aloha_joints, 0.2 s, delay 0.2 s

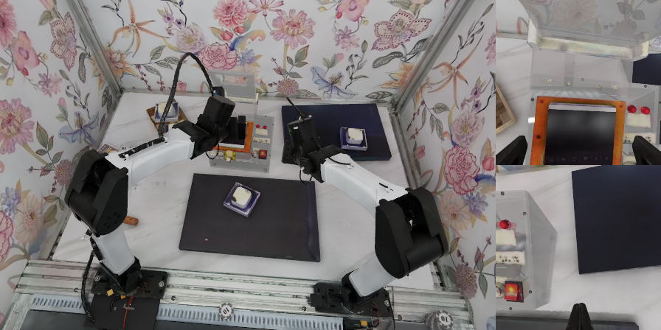R joints 28 91 62 -19 14 26, 394 -140 138, 68 9 -73, -1 -99 -12, 0. L joints -33 103 78 -15 -18 -27, 449 74 181, 79 -13 -60, -4 -99 16, 94. Camera -149 -29 865, 55 4 -83, 7 -100 1
[-0.578, 1.794, 1.361, -0.269, -0.318, -0.468, 1.00, 0.494, 1.593, 1.082, -0.332, 0.245, 0.447, 0.00]

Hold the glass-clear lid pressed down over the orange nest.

[-0.376, 1.593, 1.264, -0.375, 0.114, -0.616, 1.00, 0.494, 1.593, 1.082, -0.332, 0.245, 0.447, 0.00]
